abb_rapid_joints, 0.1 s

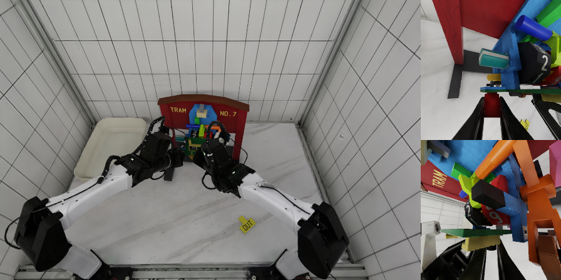R joints 41 86 66 -10 10 61, 366 -26 226, 76 42 -50, -8 -70 -71, 15. L joints -36 89 71 -22 -6 -36, 376 52 201, 67 -37 -64, -12 -91 40, 23. Camera -120 -62 880, 64 0 -76, 0 -100 0
T_ROB_R: MoveAbsJ [41.3,86.0,66.1,-10.5,10.3,60.9], vmax, fine, tool0;
T_ROB_R: g_MoveTo 14.5;
T_ROB_L: MoveAbsJ [-36.4,89.1,71.4,-22.4,-5.7,-36.4], vmax, fine, tool0;
T_ROB_L: g_MoveTo 23.1;

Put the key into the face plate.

T_ROB_R: g_MoveTo 0.0;
T_ROB_L: MoveAbsJ [-32.2,86.1,63.1,-8.2,3.4,-44.3], vmax, fine, tool0;
T_ROB_L: g_MoveTo 0.0;
